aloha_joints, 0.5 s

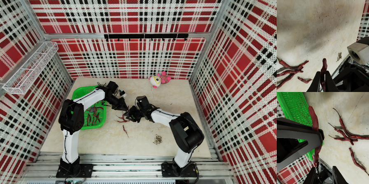R joints 33 99 55 -2 -37 71, 306 13 109, 15 81 -56, -32 -50 -81, 26. L joints -24 122 97 -52 44 -18, 367 17 101, -14 -69 -71, -14 -69 71, 8. Camera -127 -70 878, 64 0 -77, 0 -100 0
[-0.415, 2.129, 1.692, -0.914, 0.766, -0.308, 0.09, 0.578, 1.720, 0.960, -0.030, -0.648, 1.243, 0.30]

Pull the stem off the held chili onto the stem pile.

[-0.417, 2.123, 1.690, -0.915, 0.763, -0.308, 0.04, 0.577, 1.722, 0.991, -0.050, -0.649, 1.243, 0.30]
